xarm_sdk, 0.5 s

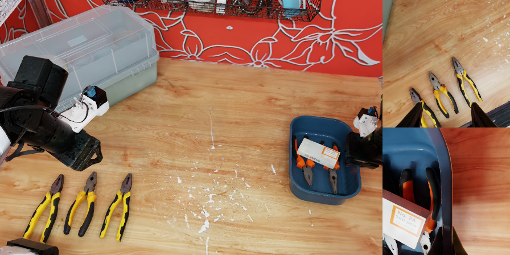R 373 -356 47, 20 11 -97, -8 -99 -12, 4. L 230 257 186, 36 -18 -92, -46 -89 -1, 61. Camera -109 1 724, 62 7 -78, 13 -99 1
right.set_servo_cartesian([372.5, -356.3, 47.4, -172.8, -10.8, -6.1])
right.set_gripper_position(36)
left.set_servo_cartesian([229.9, 257.1, 186.4, -179.5, -23.7, -27.8])
left.set_gripper_position(543)

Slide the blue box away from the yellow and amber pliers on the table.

right.set_servo_cartesian([384.4, -353.6, 42.7, -169.7, -13.6, -7.5])
right.set_gripper_position(0)
left.set_servo_cartesian([229.8, 256.9, 186.4, -179.4, -23.7, -28.0])
left.set_gripper_position(541)
